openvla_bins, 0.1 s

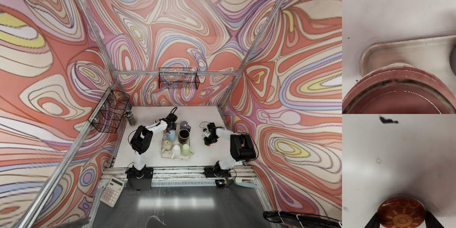R 357 280 923, 0 64 77, 97 -20 17, 52. L -11 121 965, 6 18 98, 99 12 -8, 87. Camera 903, 1 -63 -77

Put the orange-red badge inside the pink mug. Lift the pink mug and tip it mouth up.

127 121 118 130 127 130 30 129 121 118 128 129 126 125
